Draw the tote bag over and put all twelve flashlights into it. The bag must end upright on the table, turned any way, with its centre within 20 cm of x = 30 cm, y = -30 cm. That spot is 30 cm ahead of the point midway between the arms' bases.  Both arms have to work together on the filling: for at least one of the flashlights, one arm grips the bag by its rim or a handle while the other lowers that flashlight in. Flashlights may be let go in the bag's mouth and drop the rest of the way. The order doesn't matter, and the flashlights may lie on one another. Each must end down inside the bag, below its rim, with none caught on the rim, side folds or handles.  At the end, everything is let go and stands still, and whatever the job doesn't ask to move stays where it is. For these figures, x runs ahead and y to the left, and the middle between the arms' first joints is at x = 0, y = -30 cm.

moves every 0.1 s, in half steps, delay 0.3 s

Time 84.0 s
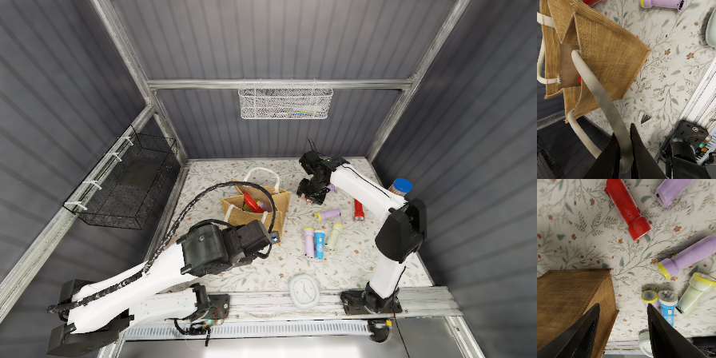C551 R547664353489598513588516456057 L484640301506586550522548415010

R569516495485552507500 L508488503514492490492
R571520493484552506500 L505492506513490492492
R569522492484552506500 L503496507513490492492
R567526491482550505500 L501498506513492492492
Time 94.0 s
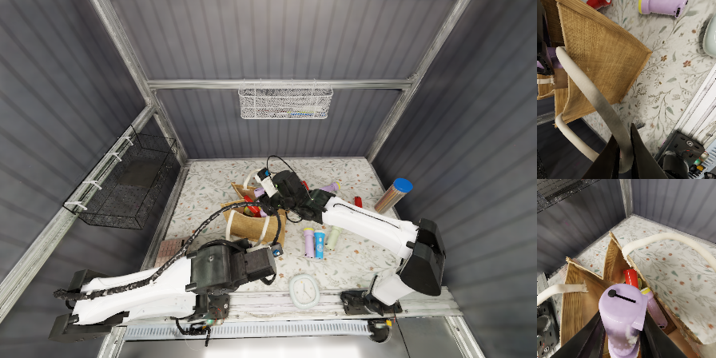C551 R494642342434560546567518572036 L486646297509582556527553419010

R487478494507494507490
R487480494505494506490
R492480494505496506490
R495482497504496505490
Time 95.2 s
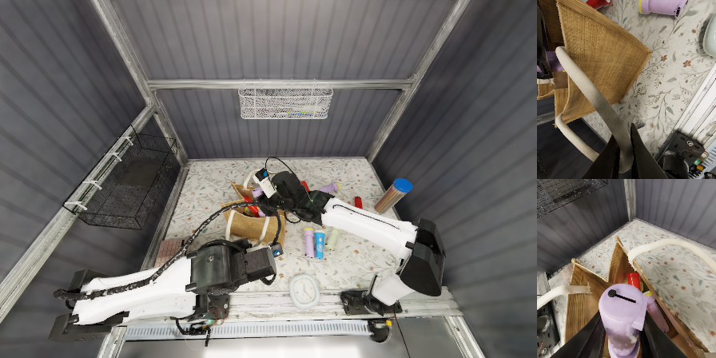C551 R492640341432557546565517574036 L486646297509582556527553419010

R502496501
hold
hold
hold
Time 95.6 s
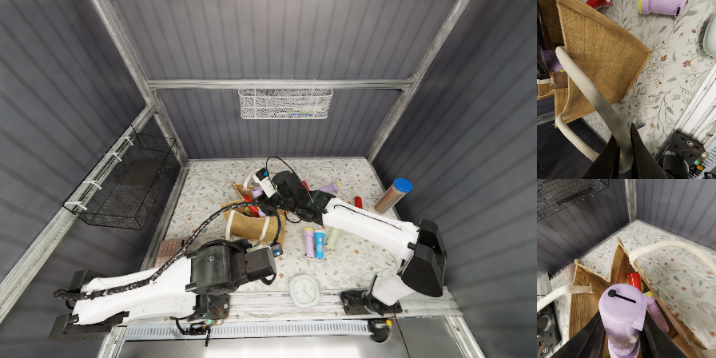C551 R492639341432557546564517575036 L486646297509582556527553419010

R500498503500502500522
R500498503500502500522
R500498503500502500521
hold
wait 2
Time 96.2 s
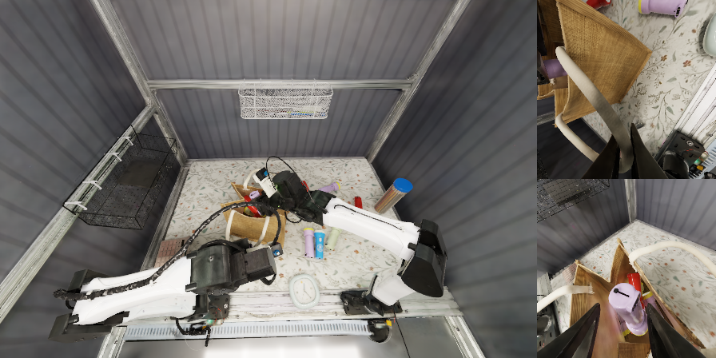C551 R492639341431557546564517575057 L486646297509582556527553419010

hold
R527482492492506494500
R555462480485512487500
R582460474475516483500
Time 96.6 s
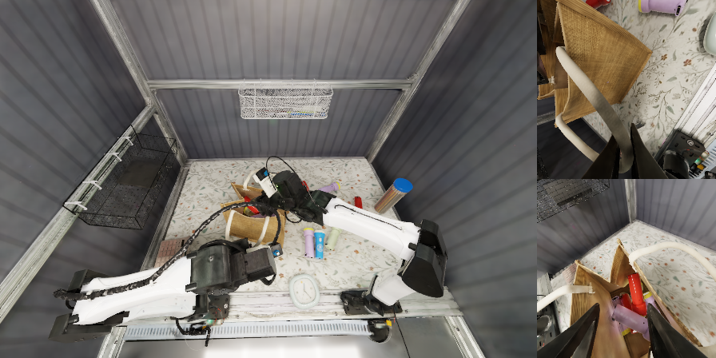C551 R492639341431556546564517575057 L486646297509582556526553419010

R599472469469520478500
R608508471463524472500
R613542474457528468500
R615562475455530466500
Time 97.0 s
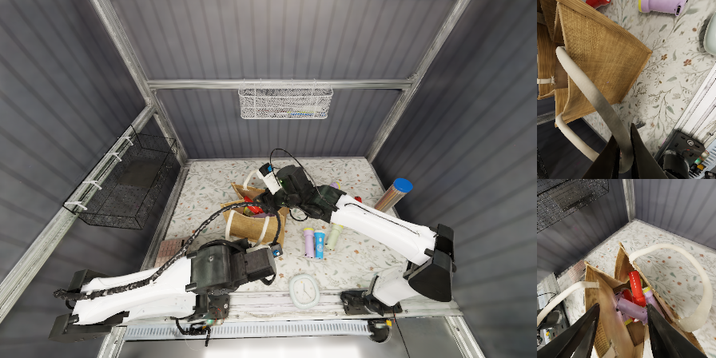C551 R499628338434560545567520571057 L486646297509582556526553419010

R615564475457530468500
R614560477459532471500
R611558477459532474500
R606564477461534475500
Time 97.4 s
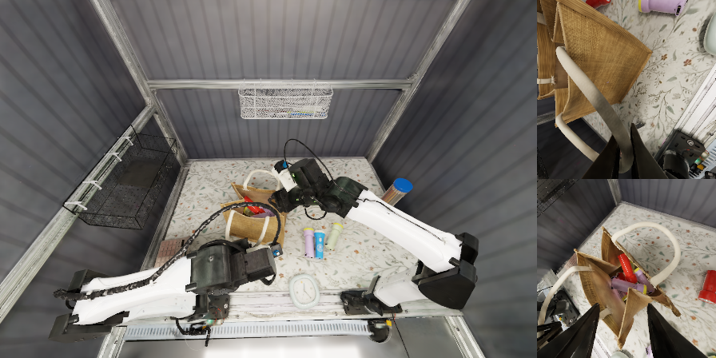C551 R513631335447574541578524558057 L486646297509582556526553419010

R603574474460534477500
R600586472458534476500
R598590471457534477500
R595590471457534477500
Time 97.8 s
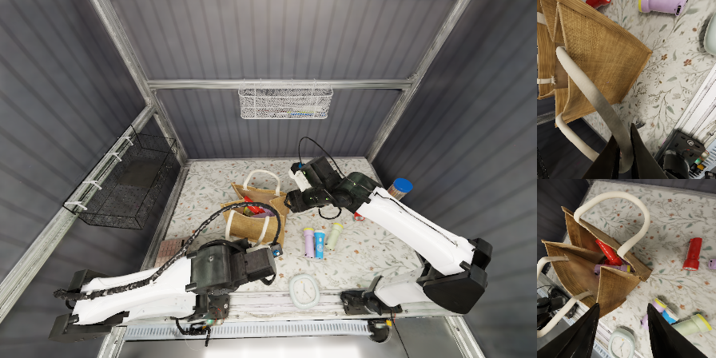C551 R527635334458583536587525542057 L486646297508582556526553419010

R593588467458534480500
R591586468459536481500
R588586464458536483500
R586586465460536484500
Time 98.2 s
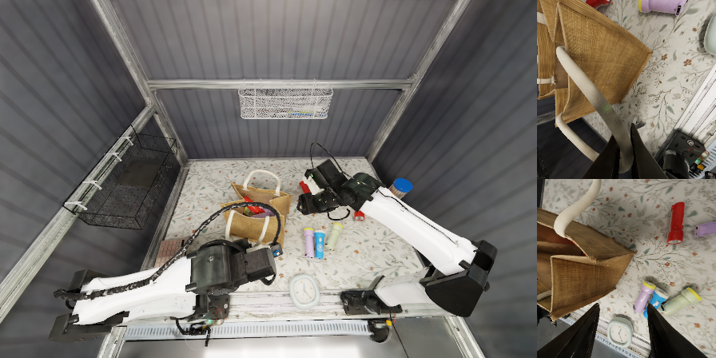C551 R540645333471591529595523522057 L486646297508582557526553419010

R584584463460536484500
R582584462459538486500
R581584461459538486500
R580588458458540487500
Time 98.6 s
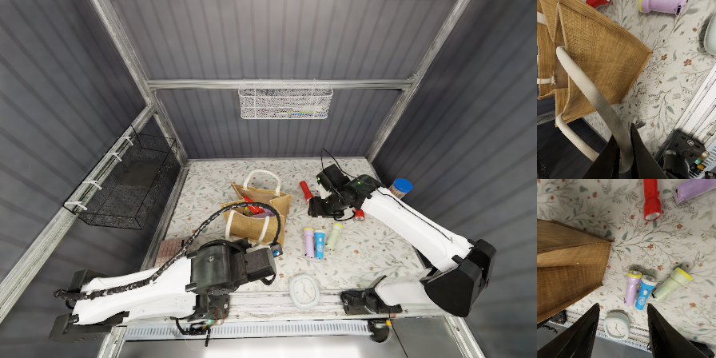C551 R552656331481596519598519501057 L486646297508582557526553419010

R577592456456540486500
R570590459458538487500
R562582460459534489500
R551570462465530490500
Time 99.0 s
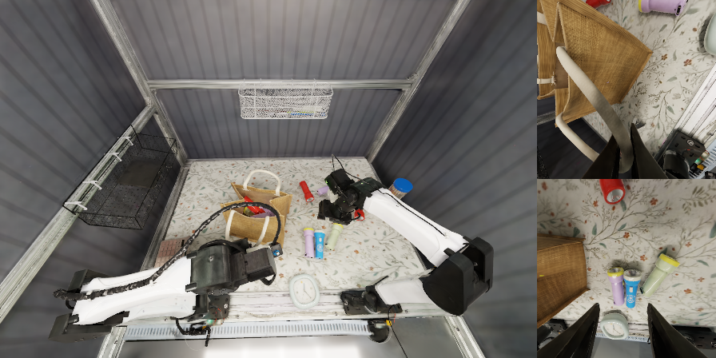C551 R563665329487599510597515479057 L486646297508582557526553419010

R536552466471520492500
R530548467473518493500
R528546466473516493500
R531548463473516493500
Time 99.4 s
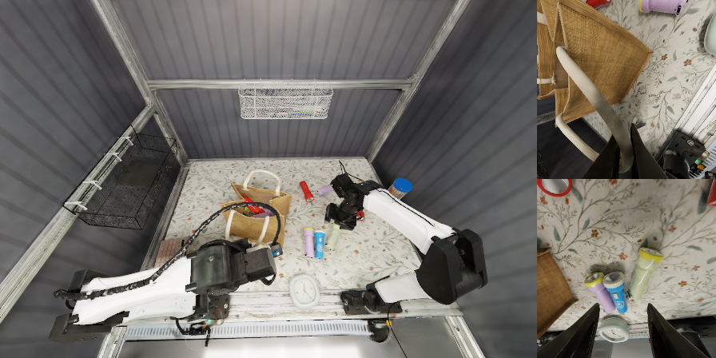C551 R570673328491600501593509463057 L486646297508582557526553419010

R529546462473514493500
R526542462475512494500
R525540464475512494500
R525540461475512494500
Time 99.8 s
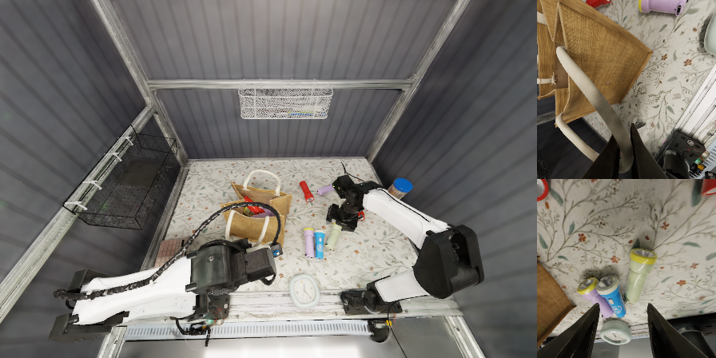C551 R573676328491600498590507457057 L486646297508582557526553419010

R525540461473512496500
R520536460475510494500
R517532461476506496500
R513528460478504497500
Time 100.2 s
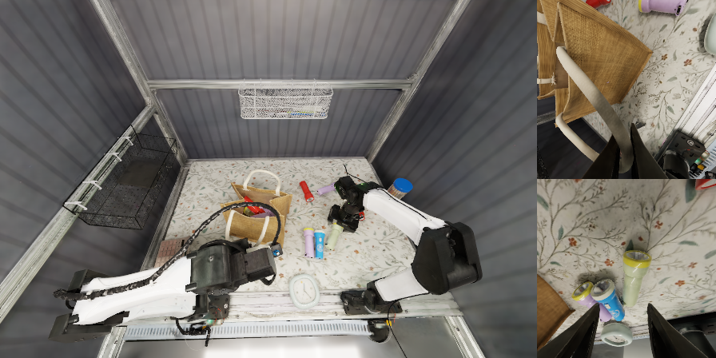C551 R575678328491600496588506453057 L486646297508582557526553419010

R513526460479504495500
R513526460479504495500
R513526460479504495500
R511520466481502496500
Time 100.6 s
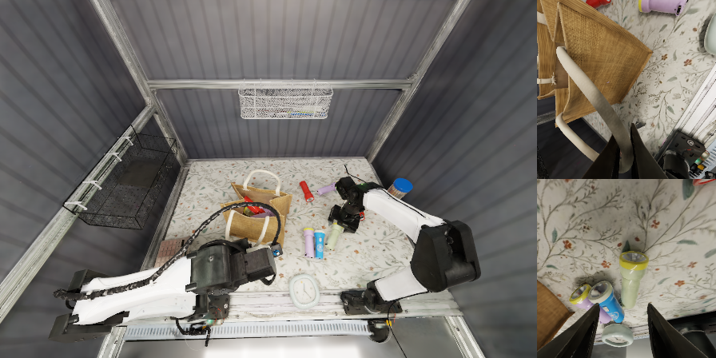C551 R576679328491600495587505451057 L486646297508582557526553419010

R510512475485502497500
R504502483491500499500
R502500490
R500500493
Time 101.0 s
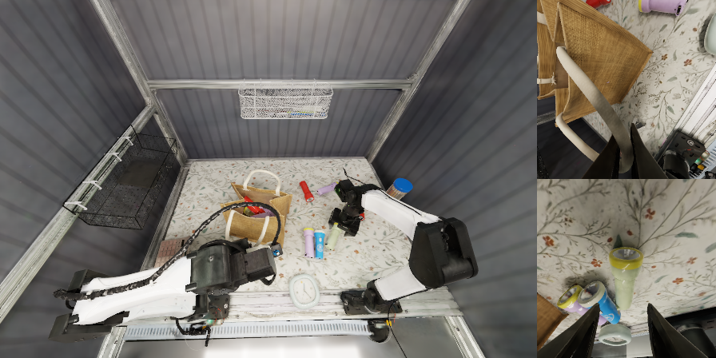C551 R577682325493599488586500450057 L486646297508582557526553419010

hold
hold
hold
hold
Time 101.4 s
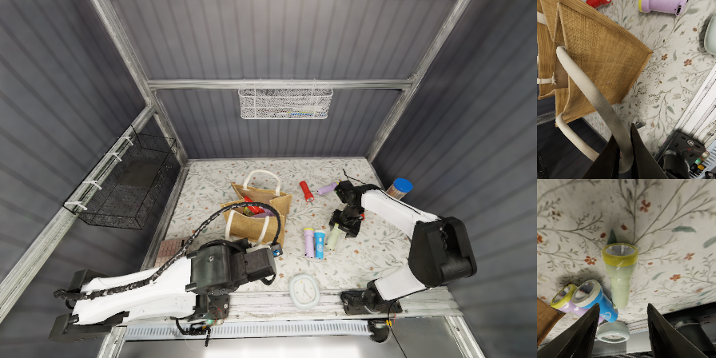C551 R577682323493599486586499450057 L486646297508582557526553419010

R499520504502504501500
R498542506502508501500
R496560509503508500500
R496566517504506501500
R496558524509504501500
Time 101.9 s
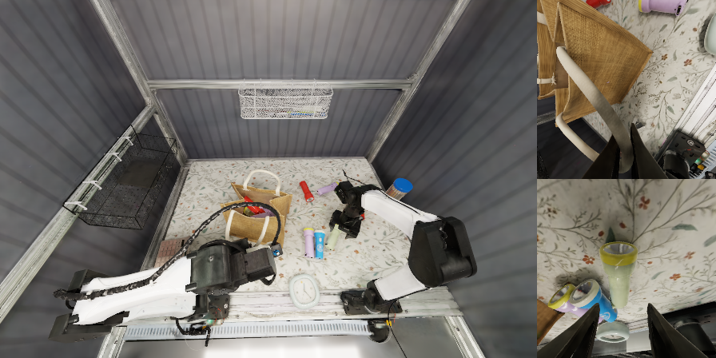C551 R577684322493598484586498449057 L486646297508582557526553419010

R493552527510502502500
R494540530512502501500
R494532533512502501500
R495518531512502501460
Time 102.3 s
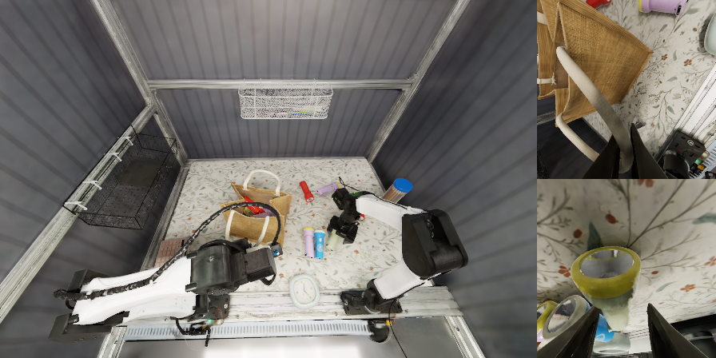C551 R577694321493598482585496448057 L486646297508582557526553419010

R496510524509502501460
R497506518507502500461
R499504516506502499465
R499504516506502499465
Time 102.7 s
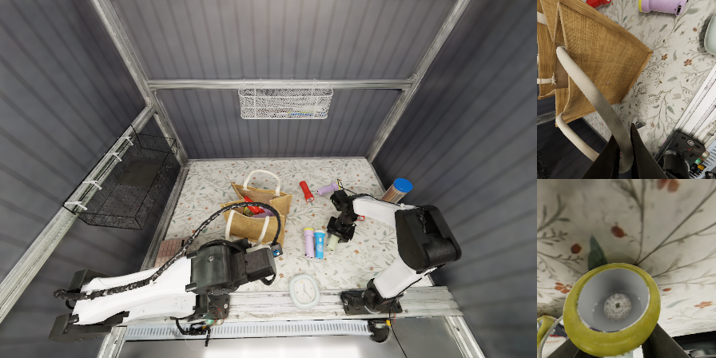C551 R577697323492598484585498447035 L486646297508582557526553419010

R499504516506502499465
R487460518509496501490
R476416520513490502490
R456380525520480507490
R439354521524472512490
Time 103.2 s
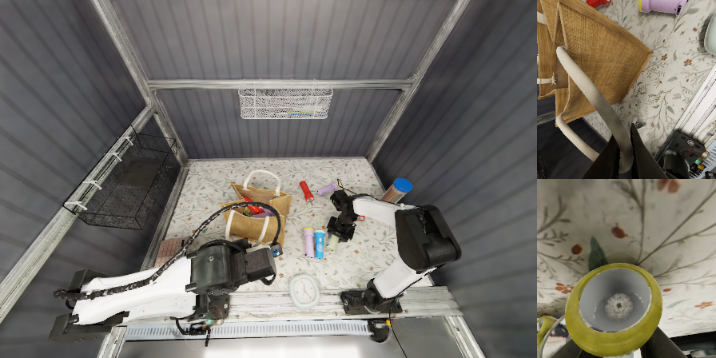C551 R577697323492598484585498447035 L486646297508582557526553419010

R427354510524466514490
R425362499520462514490
R422368497519460515490
R418368499522460518490
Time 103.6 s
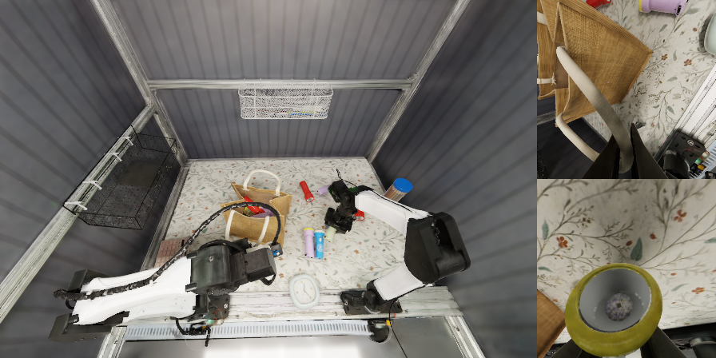C551 R568680330489599497589509456035 L486646297508582557526553419010

R418368502527460521490
R418368502530462523490
R420372503534464524490
R422378504538464526490
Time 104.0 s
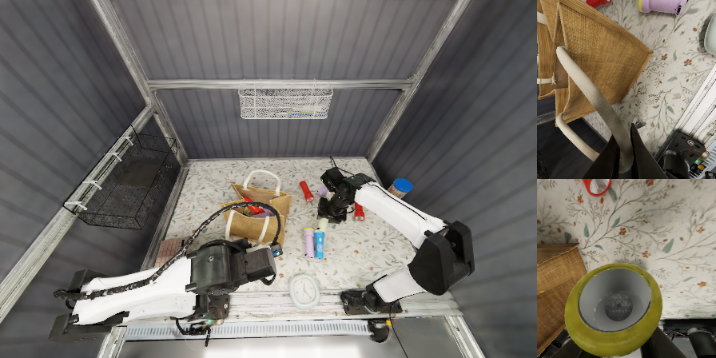C551 R555662333481598505595519474035 L486646297508582557526553419010

R422384507539466527490
R424386511543466530490
R420386517546468532490
R415384521551468535490
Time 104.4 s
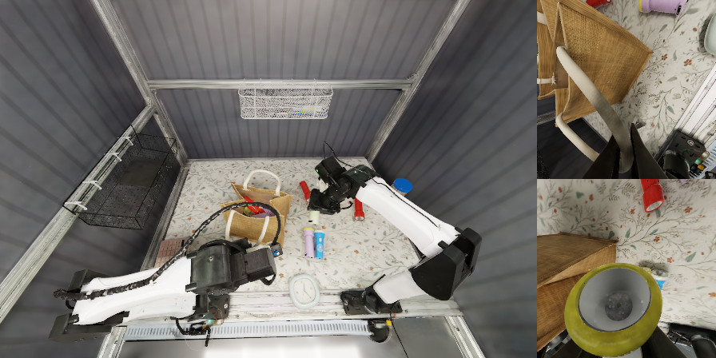C551 R544648334470594515595531492035 L486646297508582557526553419010

R406380523553468537490
R401376526556468539490
R398378527554468538490
R398384527553468537490
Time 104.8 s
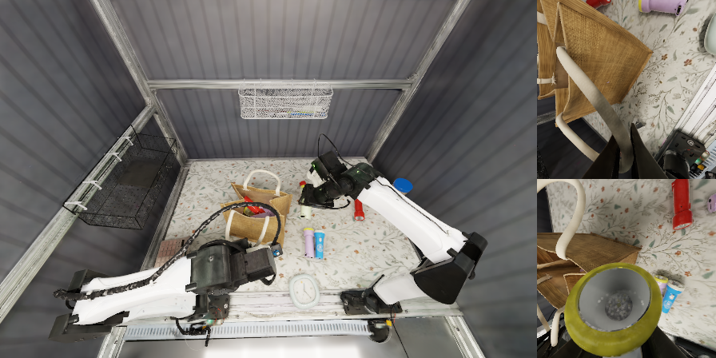C551 R533639336458587524591541509035 L486646297508582557526553419010

R422402521543476530490
R419416522542474524490
R413426520540474520490
R398436517544468514490
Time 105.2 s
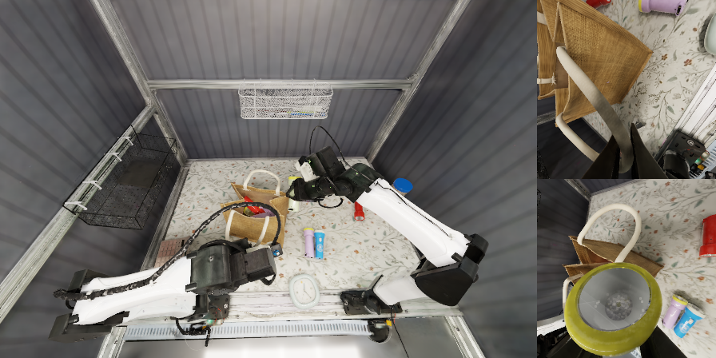C551 R521629339444576533583549528035 L486646297508582557526553419010

R393442513546466510490
R402464507547466499490
R413480505547468492490
R430494502544472486490
